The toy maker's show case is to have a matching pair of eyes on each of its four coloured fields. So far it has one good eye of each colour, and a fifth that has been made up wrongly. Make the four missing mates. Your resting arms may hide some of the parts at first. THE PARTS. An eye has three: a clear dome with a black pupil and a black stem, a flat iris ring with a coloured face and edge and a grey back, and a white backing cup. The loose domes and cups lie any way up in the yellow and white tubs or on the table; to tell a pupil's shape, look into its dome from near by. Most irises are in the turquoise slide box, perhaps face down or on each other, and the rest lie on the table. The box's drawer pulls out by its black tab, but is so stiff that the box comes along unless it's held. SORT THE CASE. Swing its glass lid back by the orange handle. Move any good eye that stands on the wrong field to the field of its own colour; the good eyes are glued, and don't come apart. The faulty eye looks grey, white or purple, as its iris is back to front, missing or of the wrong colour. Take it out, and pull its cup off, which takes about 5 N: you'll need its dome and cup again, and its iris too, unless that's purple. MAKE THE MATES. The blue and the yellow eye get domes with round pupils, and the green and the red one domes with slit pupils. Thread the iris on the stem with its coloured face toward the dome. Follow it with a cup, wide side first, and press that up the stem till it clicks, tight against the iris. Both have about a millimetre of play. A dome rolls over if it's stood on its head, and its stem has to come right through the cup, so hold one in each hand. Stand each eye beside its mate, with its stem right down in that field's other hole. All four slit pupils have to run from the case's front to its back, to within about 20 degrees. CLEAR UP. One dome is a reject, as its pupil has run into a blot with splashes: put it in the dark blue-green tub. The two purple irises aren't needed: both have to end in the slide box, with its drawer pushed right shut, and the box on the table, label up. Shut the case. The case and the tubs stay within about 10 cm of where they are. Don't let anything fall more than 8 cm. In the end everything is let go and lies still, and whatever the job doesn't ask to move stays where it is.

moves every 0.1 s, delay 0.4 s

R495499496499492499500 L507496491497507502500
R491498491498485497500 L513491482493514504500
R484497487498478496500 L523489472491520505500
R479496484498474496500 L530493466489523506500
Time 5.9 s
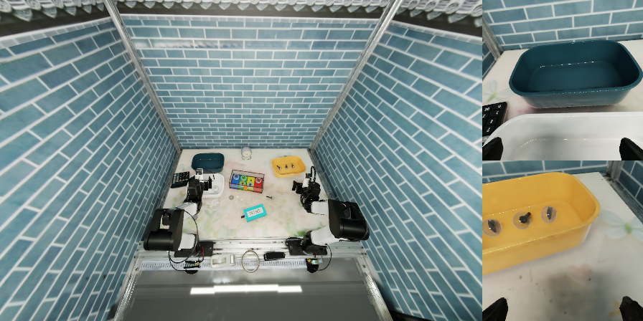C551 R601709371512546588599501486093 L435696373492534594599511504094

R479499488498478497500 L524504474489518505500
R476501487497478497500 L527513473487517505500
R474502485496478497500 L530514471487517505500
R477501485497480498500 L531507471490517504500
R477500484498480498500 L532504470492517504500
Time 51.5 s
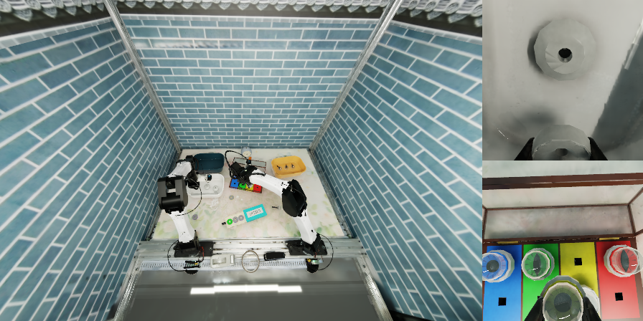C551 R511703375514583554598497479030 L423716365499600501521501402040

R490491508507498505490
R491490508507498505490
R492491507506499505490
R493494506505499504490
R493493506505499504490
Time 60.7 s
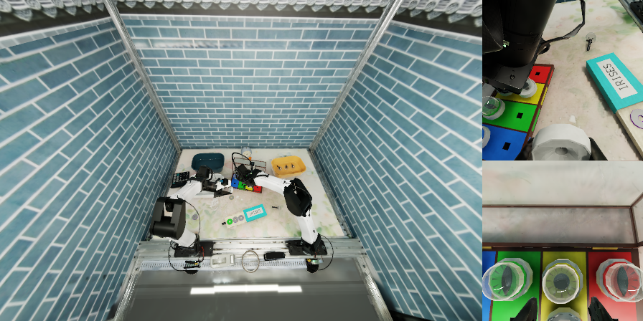C551 R515711377511582555599498483044 L485693346589546507502512401040

R491470486500485529500 L535481499514505468490
R489473483500484529500 L526482497513505474490
R488472482501484530500 L518480494512504479490
R488472481502484530500 L511477492512503483490
R488471481502483531500 L506475492512502487490
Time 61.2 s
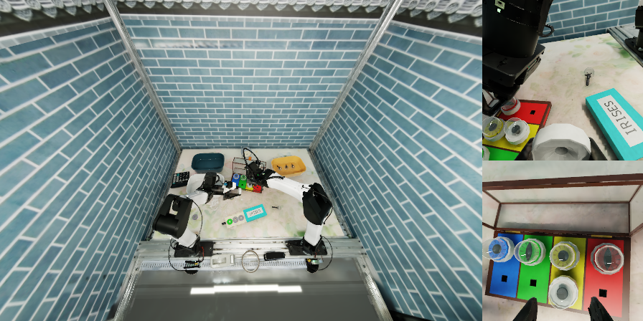C551 R517699371487583554598520493044 L499692344598521505502515401040

R488472481503483531519 L501475495511501491490
R488472480503483531519 L499481496509500494490
R488473479504482531511 L499489496506500497490
R488472478504482531500 L499493497504500498490
R488471479504482532500 L499495497503500498490
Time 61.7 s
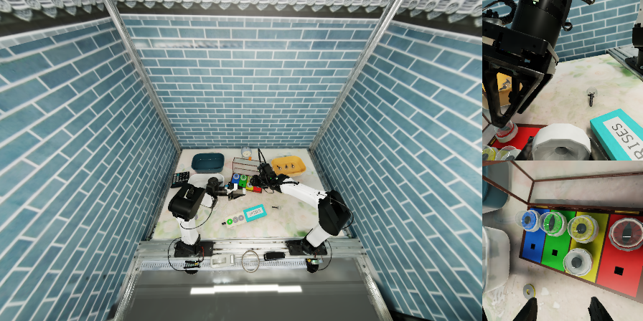C551 R518696363456578545588548505048 L505691344600504503502520402040

R488471478505482532500 L499496497
R488470479505482532500 L499497498
R489470478505482532500
R489469479505483533500
R490471481505483531500
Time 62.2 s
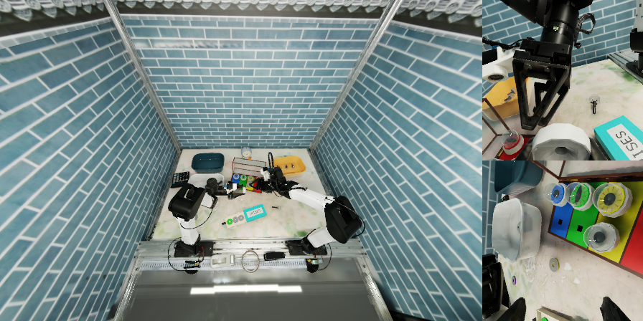C551 R518696355428562532568572514063 L505688344600500502502525403040

R491475485504486525500
R493477487504487523500
R494477486504487522500
R496480486504488521500
R496480486503487522500
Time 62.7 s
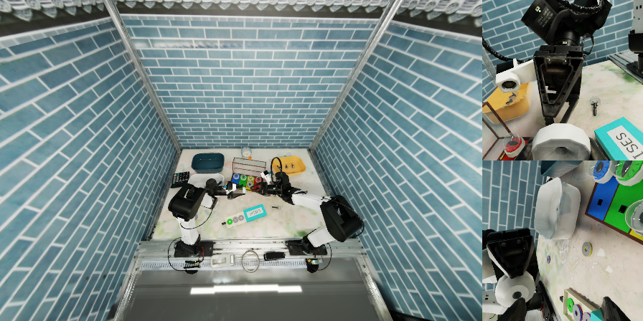C551 R516693348409537518540589521063 L505687343600499502503526404040

R495479486504487523500
R497478487505488521500
R500477488506491515500
R502474489507493511500
R504477490508495507500
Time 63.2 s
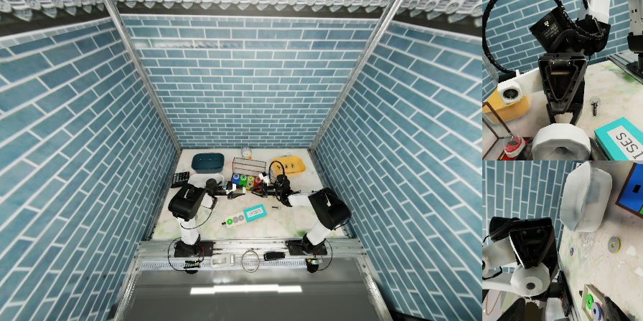C551 R513693346402516507517596521063 L505687343600499502503526404040

R504484491506497505500
R504488493504497504500
R504490493504498503500
R504492494503498502500
R503495496
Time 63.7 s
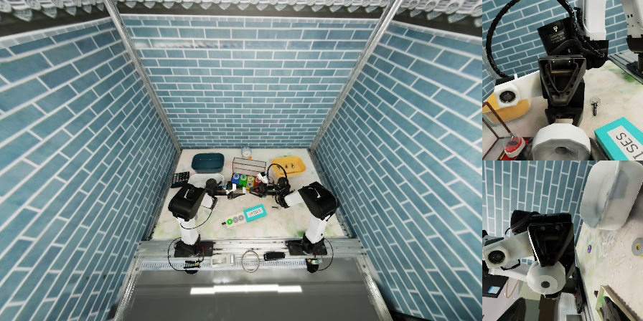C551 R511690345400503501503597522063 L505687343600499502503526404040

R502495498
R501495499
R500496500
R500498500
hold
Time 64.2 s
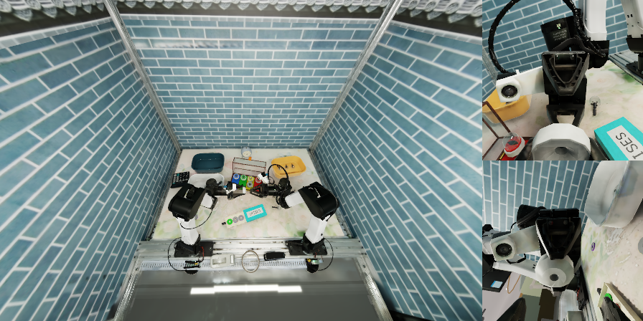C551 R512688343400501498500597524063 L505687343600499502503526403040

hold
hold
R493500501
R486499501499501499500
R482499502
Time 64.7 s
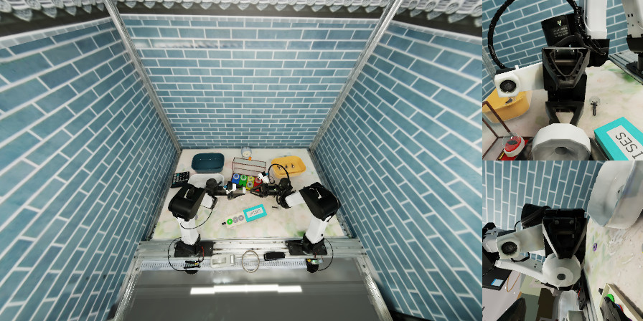C551 R512687343400500498499597526063 L505687343600499502502526403040

R480498503
R483497506
R488499507
R490500507
R489501506
R487501505
R486502505
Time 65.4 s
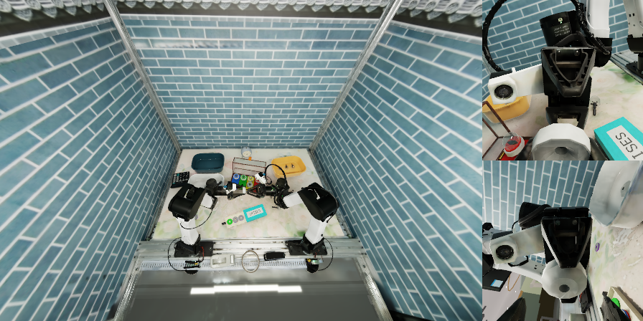C551 R508686342400500497499597525063 L505687343600499502502526403040

R487503505
R491505506
R493506506
R495507506
R495507505
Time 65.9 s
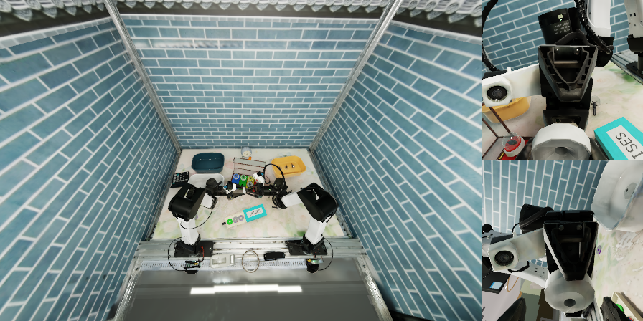C551 R505685342400500497499597526063 L505687343600499502502526403040

R495507505
R495507505
R496507504
R497506502
R499503501
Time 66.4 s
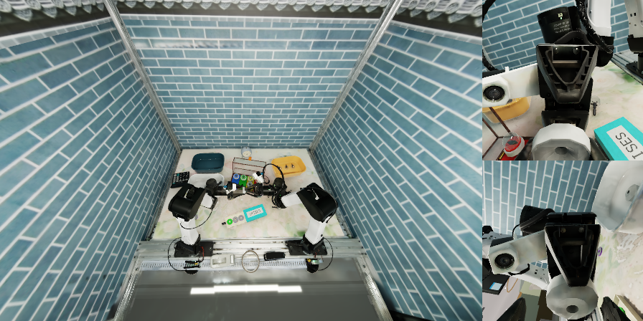C551 R504685342400500498499597526063 L505687343600499502502526403040

hold
hold
hold
hold
R500500500499500500492
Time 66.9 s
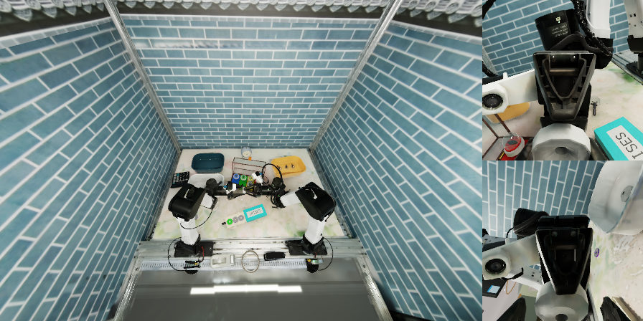C551 R503687343400501499501597525063 L505687343600499502502526403040

R500500500499500500492
R500500500499500500484
R500500500500500500484
R500500500499500500484
R500500500499500500484
R500500500499500500484
R500500500499500500492
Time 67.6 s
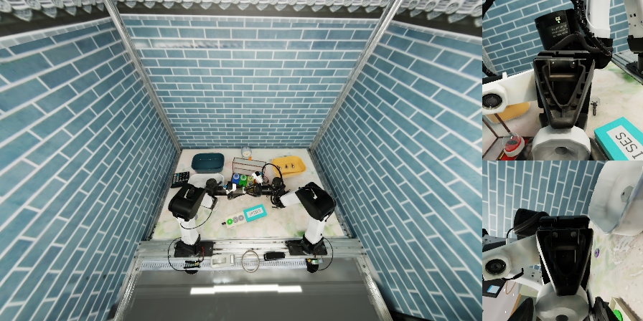C551 R503687343400501499501597525050 L505687343600499502502526403040

R500500500499500500492
R500500500500500500492
hold
hold
hold
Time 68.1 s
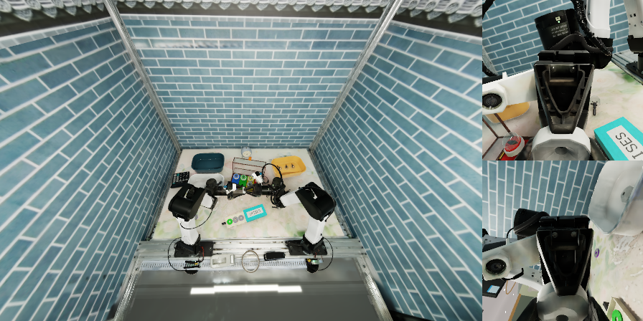C551 R503687343400501499501597525039 L505687343600499502502526403040

L500500500500500500519
L500500500500500500519
L485501500500500501513
L470501500
L471500498
R501502499500500495490 L468495503501496500500
R501504499500500489490 L468491506503493500500
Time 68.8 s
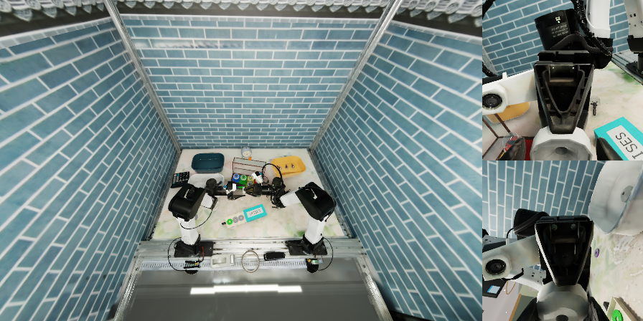C551 R503687343400501499501597525039 L505687343600499502502526403057

R502503498501500485490 L462489510504490499500
R502499497504499484490 L459487515504488500500
R501502495504499482490 L460487517504488500500
R501511493502499480490 L462484517503488500500
R501516491501499479490 L462485517503487500500
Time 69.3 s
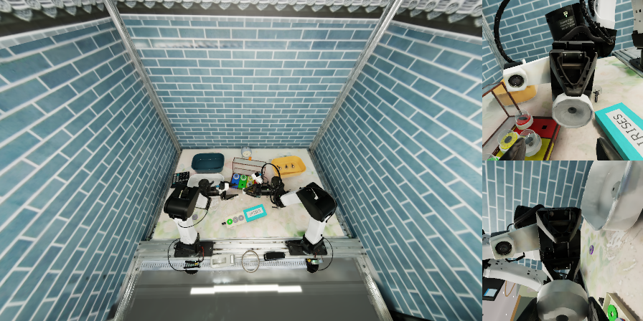C551 R503689343400507499507597522039 L492689346599500510510522403057

R501516491501499479490 L462485518501487500500
R501514491501499480490 L463484519501487500500
R500511491502499480490 L462483519501487500500
R499510490503499481490 L461481519502487500500
R498508491503499481490 L459481519502487500500
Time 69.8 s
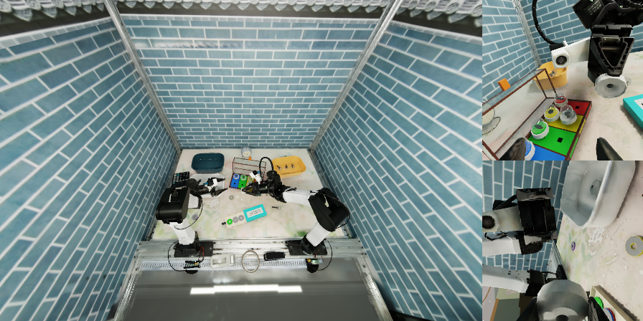C551 R502690343404528499527593524039 L475686354595500530529525408057

R498509491503499481490 L458481517502487500500
R498509493503499481490 L457481514501487500500
R498513493502499481490 L457481512501487500500
R496520492501499477490 L472483507501491500500
R495526491500500473490 L487487504501496500500
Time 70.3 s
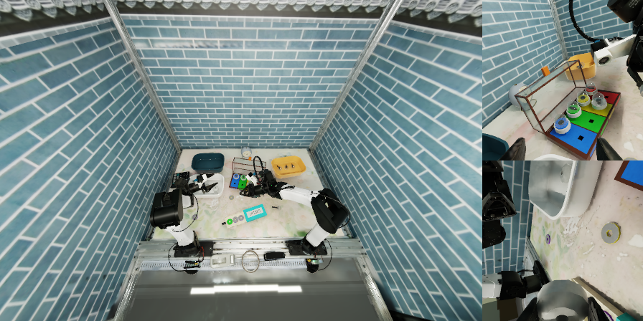C551 R499695341414550499549584525039 L459682361588499547546525415057

R494528489500500471490 L497490501
R496528489500500470490 L499491501
R498528491500500470490 L499490501
R500529492500501469490 L499490501
R503529491500501468490 L499491501
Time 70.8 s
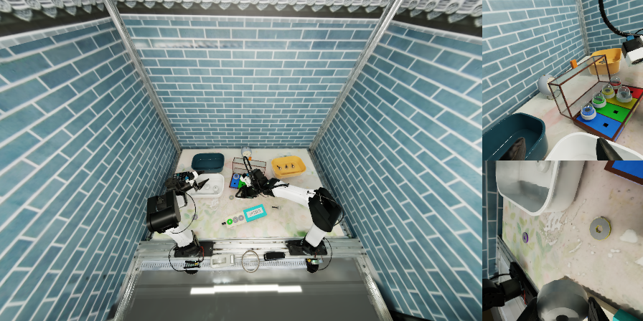C551 R493698339429570499567569528039 L446679365581499559557525422057

R505528490499502468490 L500493501
R508526490499502468490 L500497500
R510525491499502467490
R514524491498502466490
R518523491498503466490
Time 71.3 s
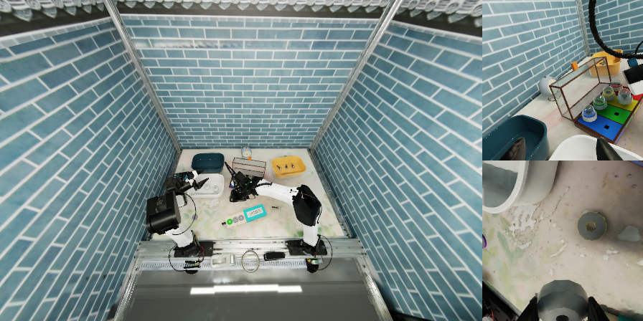C551 R486707336455590500585542531039 L446677365581499559557526422057

R523522491498503473490
R526519491498502480490
R525515493498502487490
R518512496498502492490
R515514496498501493490
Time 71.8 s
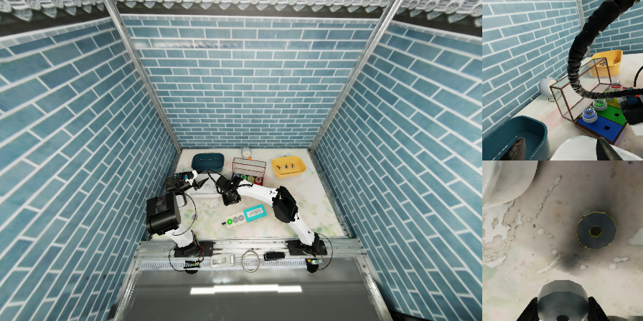C551 R480716335486599502594513531039 L446677365581499559557526422057

R513514496498501494490
R512515497498501495490
R511517497498501495490
R511517498498501495490
R510514498499501496490
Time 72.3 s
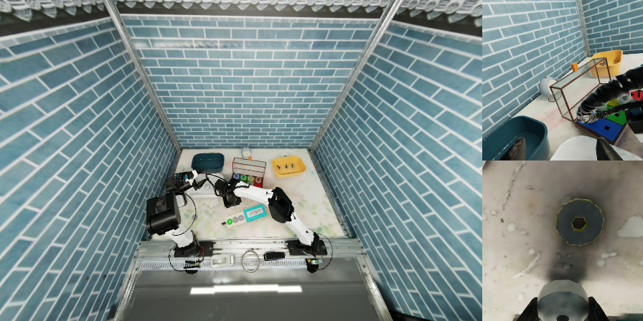C551 R484719333496600501595504530039 L446677365581499559557526422057

R510511498499501496490
R510509497499501496490
R509506498499501496490
R509506498499501496490
R509505498499501496490
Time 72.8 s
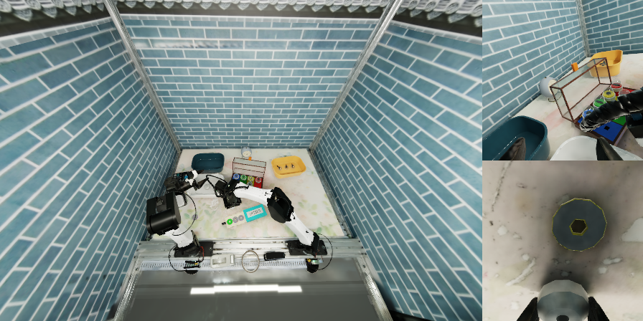C551 R485722333496600501595503530039 L446677365581499559557526422057

R507504498499501497490
R506504498
R505503498
R503502498
R501501499
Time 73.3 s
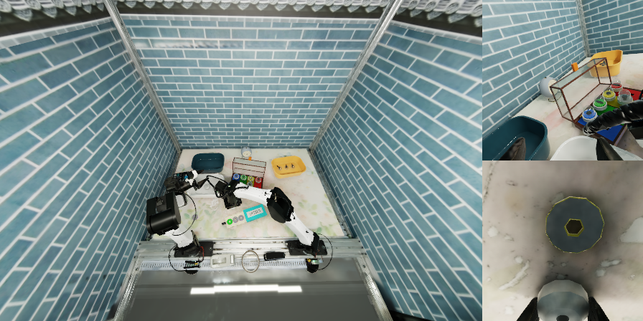C551 R485723333497600501595502530039 L446677365581499559557526422057

R502501499499500497516
R502501500499500498516
R501501500499500498512
R499498501
R499497500
R499497501
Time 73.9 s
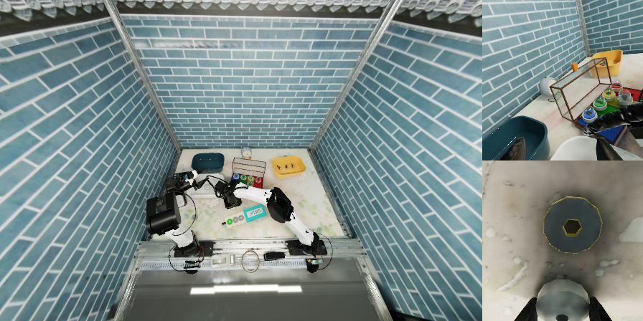C551 R486723333499600501596501529048 L446677365581499559557526422057

R499479500
R499460500
R507453509507499503500
R518457517514499505500
R530464523517499505500
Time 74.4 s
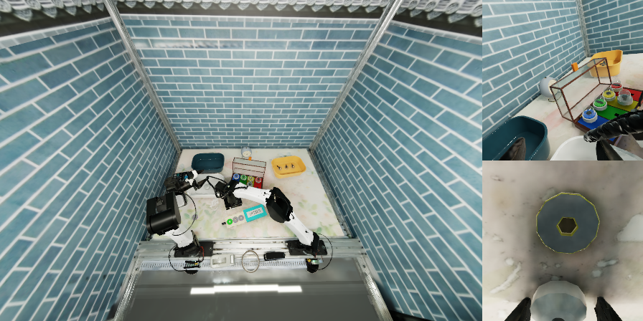C551 R486724333500600500596500529054 L446677365581499559557526422057

R528461533520498509500
R520461541521498512500
R518466543521497512492
R519471541521496510492
R519473539520496510492
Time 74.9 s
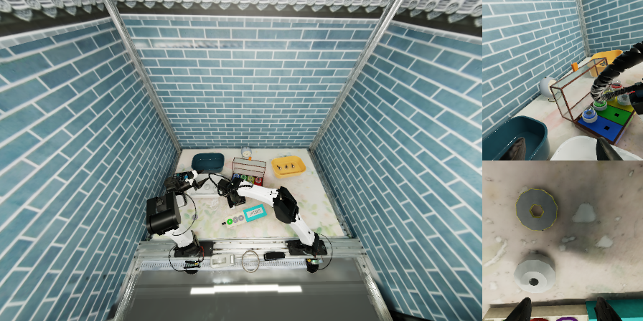C551 R493714335502600507596496529054 L446677365581499559557526422057

R518474540520495510500
R515474539520495510500
R512475536520496510500
R508476531518496509500
R501477523515496508500
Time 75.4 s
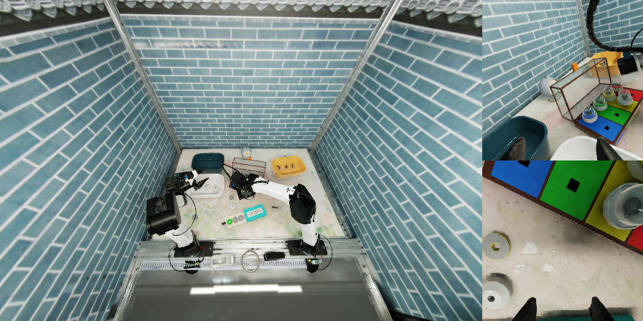C551 R506708348496597525596497528044 L446677365581499559557526422057

R498478521515496508500
R498480519514496508500
R501482518514497508500
R500481519514498508500
R499480519514498508500
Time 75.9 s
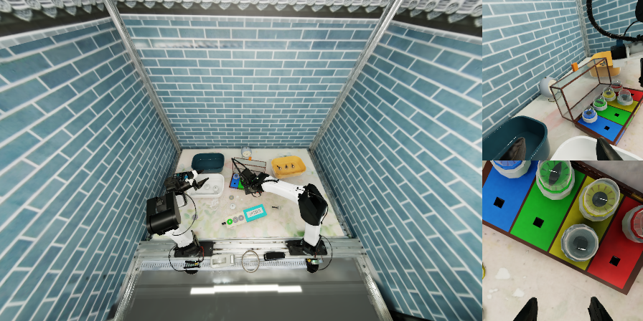C551 R513707357491592538595498530043 L446677365581499559557526422057

R498479518514498508500
R498478518513498508500
R498478516512498507500
R496477514511498507500
R495478510510498506500
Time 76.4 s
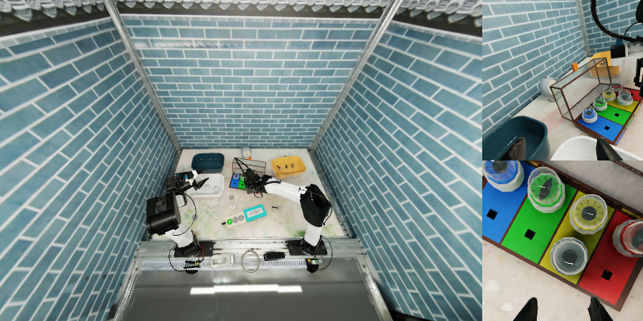C551 R515708360488589545595498531043 L446677365581499559557526422057

R495478508509498506500
R496478507508499506500
R496478507507499506500
R496481506506499505500
R497488505504499503500
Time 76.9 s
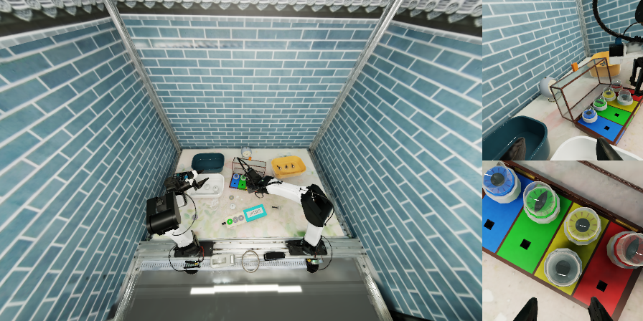C551 R516708363486586549595498532043 L446677365581499559557526422057

R499497502
R500503500
R501504499
R501503499
R501503499
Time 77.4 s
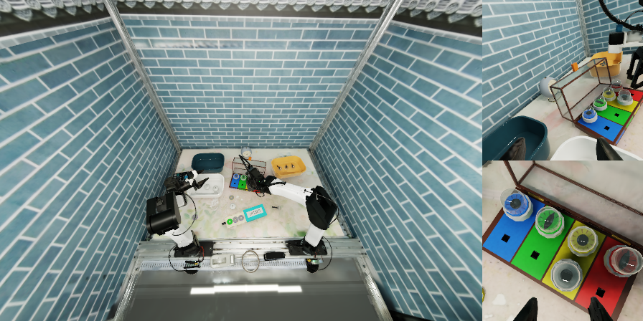C551 R515702365480582554595501533043 L446677365581499559557526422057

R500502499
R500502500
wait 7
R500508503
R500516505
R499520507
R497521507
R497519506
R496513504
R496510503
R496510502
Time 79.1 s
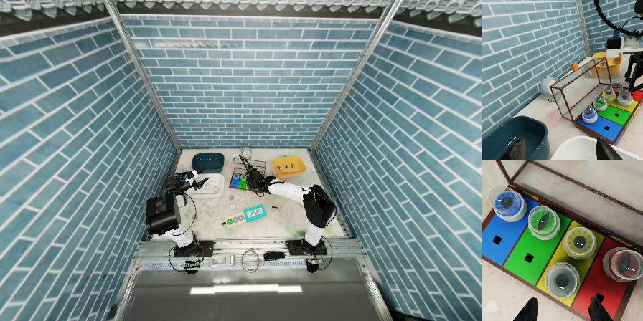C551 R515706366482582554595500532043 L446677365581499559557526422057

R496512502
R497515502
R497515502
R497512501
R497508500
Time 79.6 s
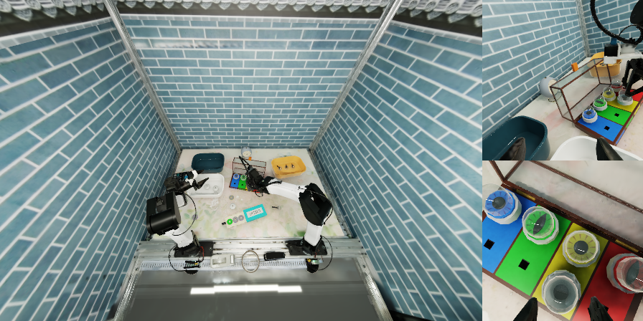C551 R515709368482582555595500532043 L446677365581499559557526422057

R497506499
R498506499
R498506499
R498506498
R499505498
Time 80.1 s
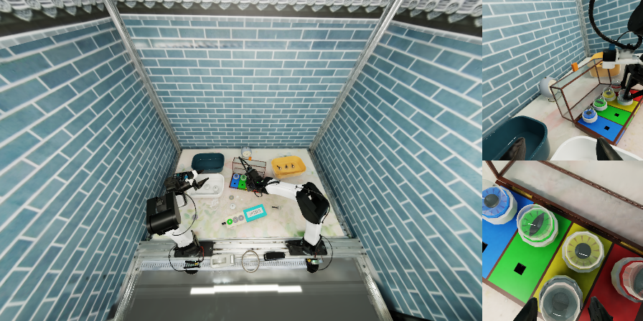C551 R514712369482582555595500532043 L446677365581499559557526422057

R499504499
hold
hold
hold
hold
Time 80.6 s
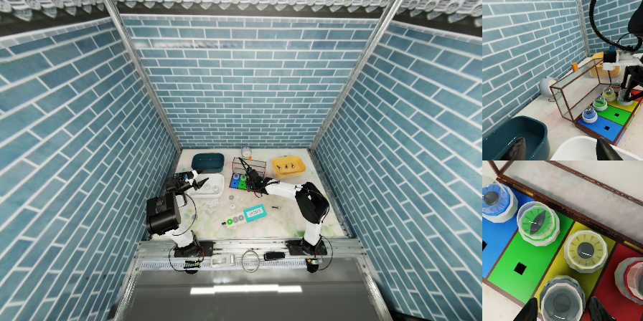C551 R514713369481582554595500533043 L446677365581499559557526422057

hold
R501500500500500500492
R500500500500500500492
R500500500500500500484
R500499500500500500484
R500499500500500500484
R500499500500500500492
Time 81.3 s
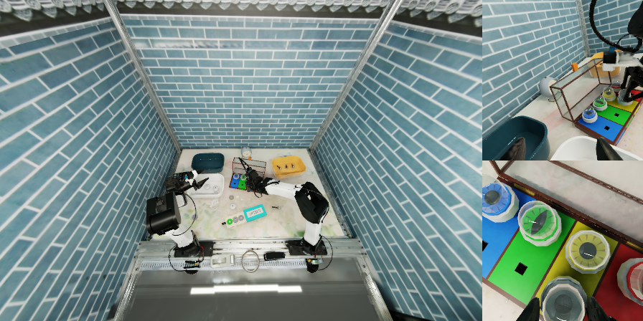C551 R514713369481582554594501533038 L446677365581499559557526422057

R500499500500500500492
R500499500500500500492
hold
hold
hold
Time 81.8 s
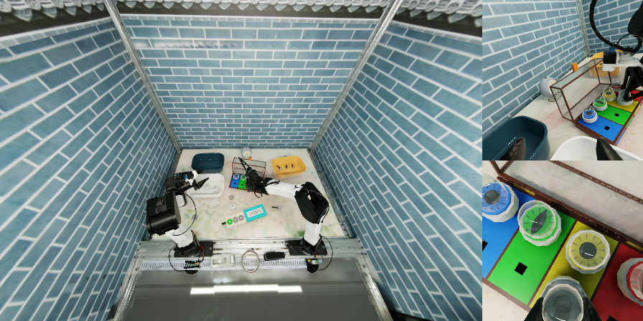C551 R514714369481582554594501533030 L446677365581499559557526422057

R500496500
R500493500
R499490501 L513498494496500499500
R499488501 L527496487493500498500
R499487501 L529497485491499498500
R499473501 L533502488486498496500
R499460501 L533508493481496495500
R499453501 L533511495479496494500
R500456500499501505490 L534511495477495494500
R501462499496501510490 L533511497476494494500
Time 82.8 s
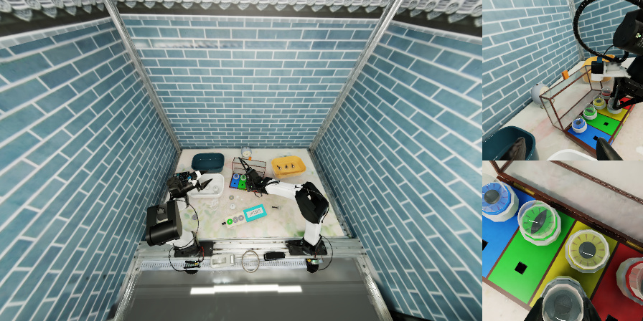C551 R514713369481582554594500533030 L454672361582499557555525420057

R502470498493502513490 L535511496476494494500
R501473498491503515490 L536511497476494495505
R498472497491503516490 L536510498477493495505
R495469496492502517490 L535509500478493496500
R495467496492502518490 L535504502479493496500
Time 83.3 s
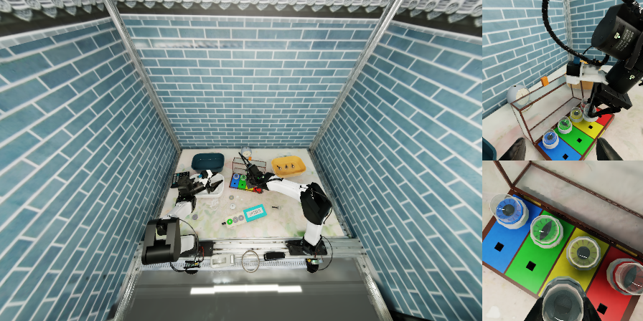C551 R514705369479584550594504533030 L471670356584504555554509417057

R496466497492503519490 L535499504480493496500
R496466497492503519490 L536498504481493495500
R496466496492503519490 L536499504480493495500
R495465495491502519490 L537503505479493495500
R495465495492502518490 L533505507480493496500
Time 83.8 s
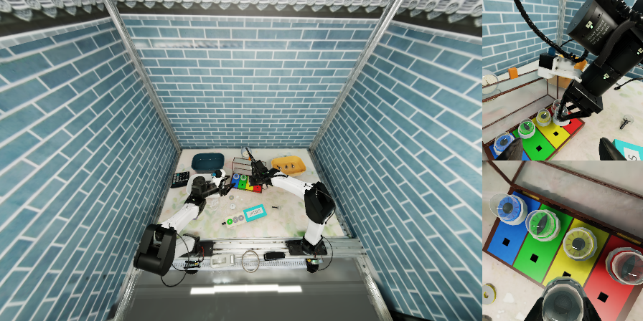C551 R517703369470587539594521528030 L488672352584513553554487417062

R496464495491502520490 L533506508478493496500
R498463493489502522490 L533506509475493496500
R499461493487502524490 L523505509481494497500
R499460492486502525490 L511506508487495498500
R497460490486502525490 L501509506492496500500
